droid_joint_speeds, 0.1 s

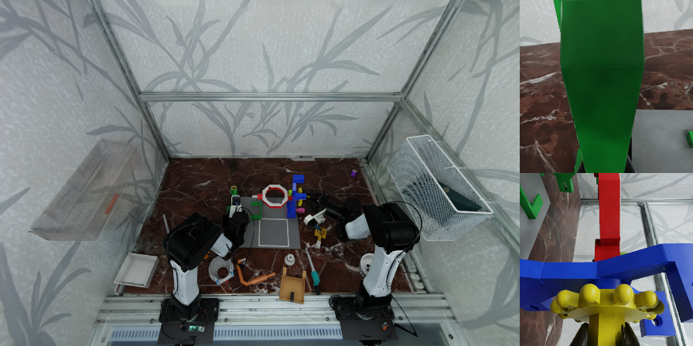R joints 5 113 33 83 -53 -87, 384 -136 139, 54 84 2, -1 -2 100, 24. L joints -34 109 30 57 -41 -7, 384 170 62, 95 14 -29, 10 -99 -14, 14. Camera -111 61 894, 64 -1 -77, -1 -100 0

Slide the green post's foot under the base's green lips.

[0.00, 0.00, 0.00, 0.00, 0.00, 0.00, 1.00, 0.09, -0.26, -0.06, 0.12, 0.27, 0.01, 1.00]
